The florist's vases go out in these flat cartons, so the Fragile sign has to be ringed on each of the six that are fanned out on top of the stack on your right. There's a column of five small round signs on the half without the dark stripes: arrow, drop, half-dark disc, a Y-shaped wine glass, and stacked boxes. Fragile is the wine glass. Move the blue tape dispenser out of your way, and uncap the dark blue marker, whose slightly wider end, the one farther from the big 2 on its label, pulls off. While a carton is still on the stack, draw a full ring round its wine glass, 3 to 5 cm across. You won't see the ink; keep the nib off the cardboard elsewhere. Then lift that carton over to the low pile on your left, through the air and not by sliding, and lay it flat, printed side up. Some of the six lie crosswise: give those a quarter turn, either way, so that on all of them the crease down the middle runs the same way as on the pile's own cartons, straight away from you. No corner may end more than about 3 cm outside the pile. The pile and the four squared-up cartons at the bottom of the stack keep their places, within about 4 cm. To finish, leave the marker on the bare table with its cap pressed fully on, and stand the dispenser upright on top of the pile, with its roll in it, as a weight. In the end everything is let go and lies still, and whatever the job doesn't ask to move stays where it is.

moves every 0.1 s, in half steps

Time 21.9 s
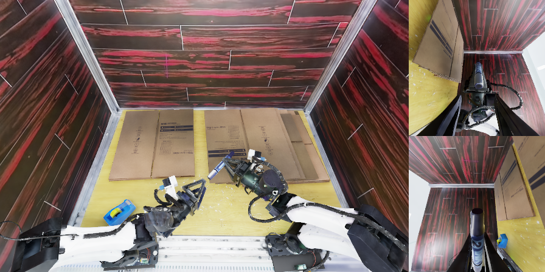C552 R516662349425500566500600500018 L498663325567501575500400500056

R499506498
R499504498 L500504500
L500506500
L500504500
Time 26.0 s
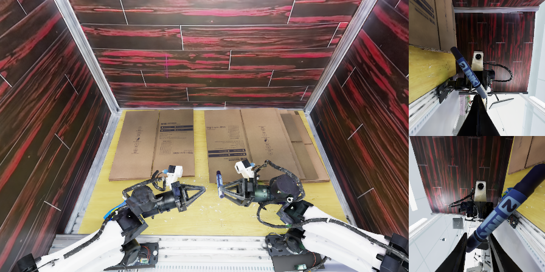C552 R510655315400496506497600503034 L498657317596500528500400499000

R504522499490498491500 L497516456497530503500
R504516505493502492500 L498508462498524501500
R503512507493504494500 L496502469499520498500
R501510508493506494500 L494500474499516498500
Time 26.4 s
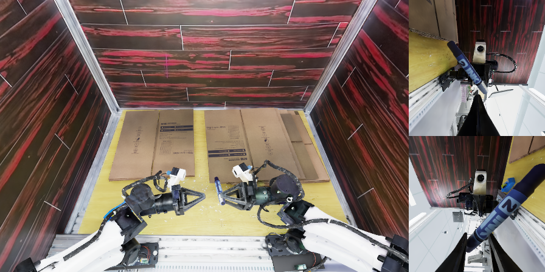C552 R510656311400498496498600502034 L498658312599502516502400501000

R502508510493506494500 L494498479501514497500
R501506513494508496500 L494496481501514497500
R500504515496508495500 L493494483501512497500
R499502513496508495500 L495494483501512497500
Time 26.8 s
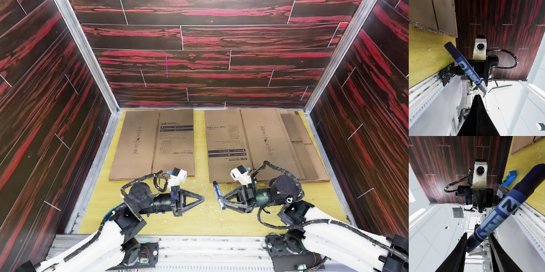C552 R510656307401499489499600501034 L497658310600502509502400501000

R499502518496510495500 L496494484501510497500
R499500524497514497500 L498492490503506497500
R499500530497518497500 L498492494
R498500533497520497500 L497492499
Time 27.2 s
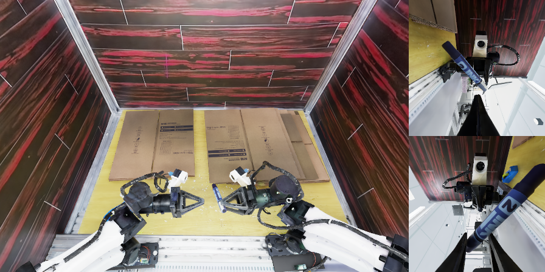C552 R510656305401499485499600501034 L497658308600502504502400501000

R499500535497520497500 L498492501
R500500537497520497500 L498492501
R499500535497520497500 L498490501
R499500530497518499500 L498492501
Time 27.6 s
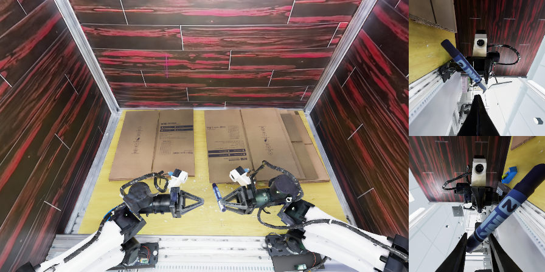C552 R510656306401500488500600500034 L497658308600502504502400501000

R500502526499514498500 L499494503
R500500517500510500500 L499496503
R500500511
hold
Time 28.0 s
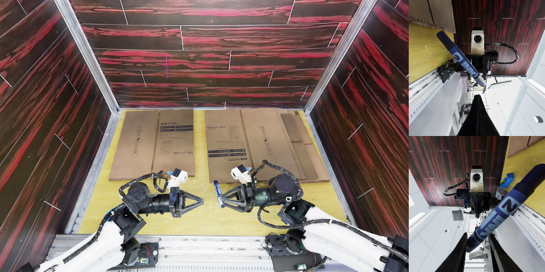C552 R510656309400501493501600499034 L497657308600501504501400500000

hold
hold
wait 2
L502512510483502505540
L505520517465504510540
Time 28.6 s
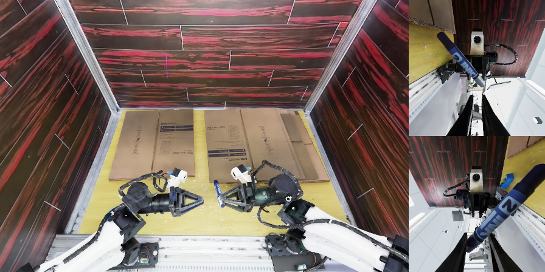C552 R510657309400501494501600499034 L497657309600501506501400503027

L509526529452506515540
L513526533447510517526
L513524533447510517518
L512524530447510517505
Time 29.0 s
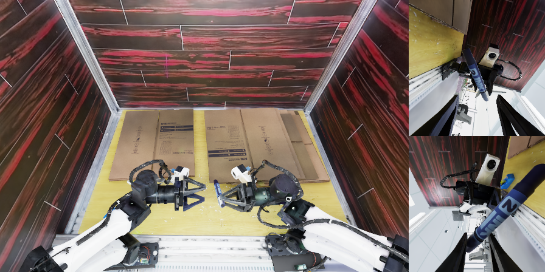C552 R510656309400500494500600500034 L499662317599511505509404528064

L510522526449510514500
L509522529449510514500
L512522530453508512500
L514518529458508513500
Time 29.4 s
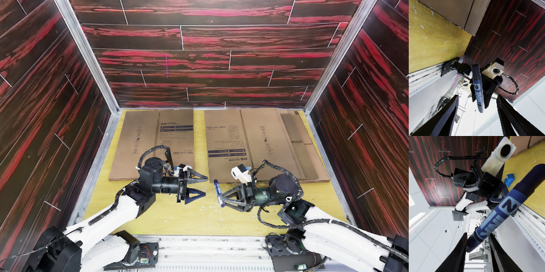C552 R510656309400500494500600500034 L500666324598518502515414548064

L521514515467508509500
L528512506474508506500
L534514493483508505500
L535510490488506503500
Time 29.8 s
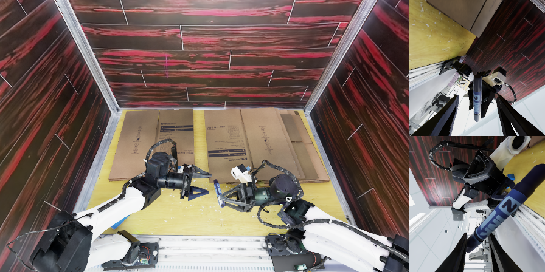C552 R510656309400500494500600500034 L503668326598522498519420557064

L534502493496504500500
L525496499
L522496502
L522498500
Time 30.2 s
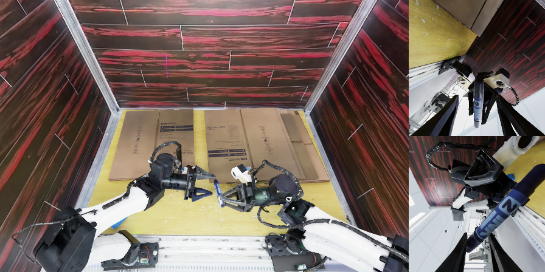C552 R510656309400500494500600500034 L507669326598521498519421558064

L525500499
L527500498
L525498499
L519496499
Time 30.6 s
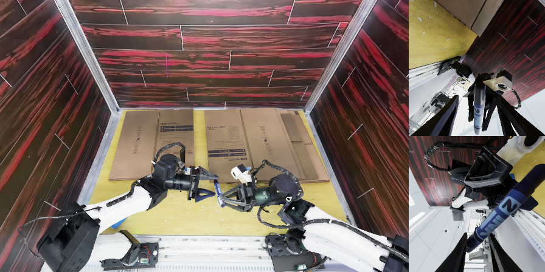C552 R510656309400500494500600500035 L509669326598522498519421558064

L514496499
L510498498
L510498498
L509500496
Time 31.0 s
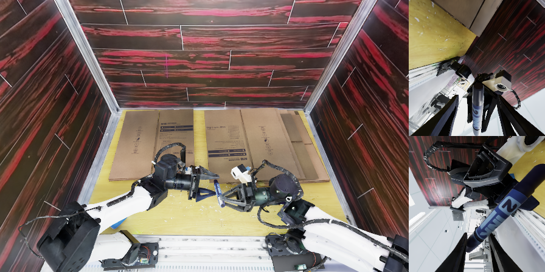C552 R510656309400500494500600500035 L510669326598521498518420558064

L509500496
L507500497
L506498498
hold
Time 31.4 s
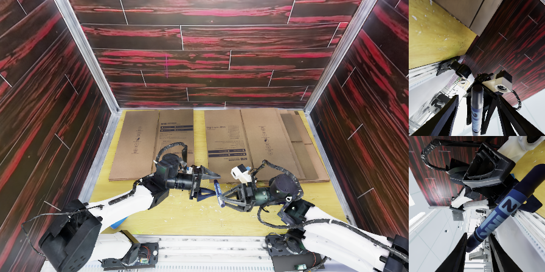C552 R510656309400500494500600500035 L511669326598521497519420558064

hold
hold
L499504498
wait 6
L499502498498502501468
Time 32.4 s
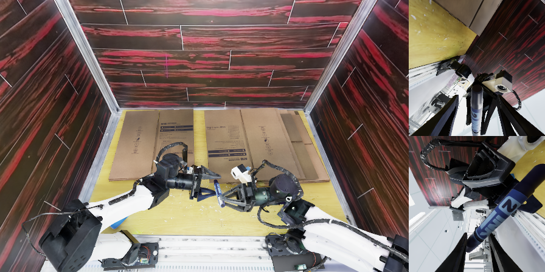C552 R510656309400500494500600500035 L511669326598521497519421558056

L499502498498502501468
L499500498498502501460
L500498500500500500467
L498498501502500499479
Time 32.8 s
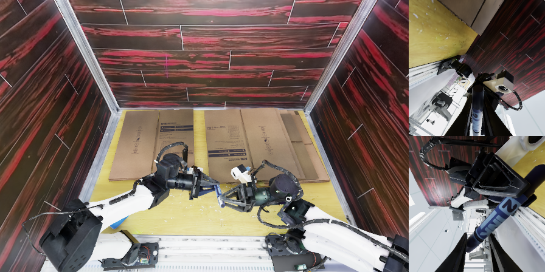C552 R510656309400500493500600500035 L511669326598522496520421558017

L498498501502500499483
L498498501502500499483
L500498500502500499483
R500500500500500500525 L501494502504498499490
R500500500500500500525 L500492506506498498490
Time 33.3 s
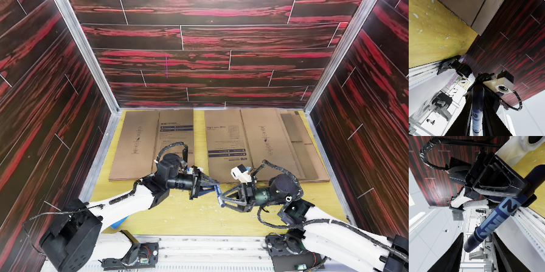C552 R510656309400500493500600500052 L511669326598522496520421558017

R500500500500500500513 L504482500523498493490
L507470495538496487490
L510464487549496483490
L508462482555496480490
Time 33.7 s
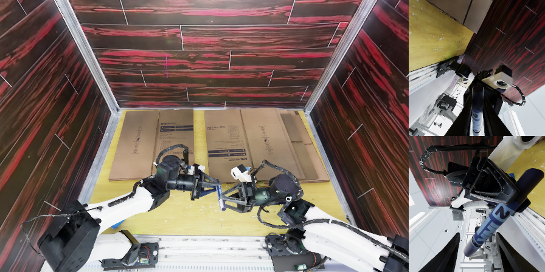C552 R510656309400500493500600500059 L512666324598518497517414547017

L507468480551496482490
L506470483549496483490
L507470484549494483490
L504470488547494483490
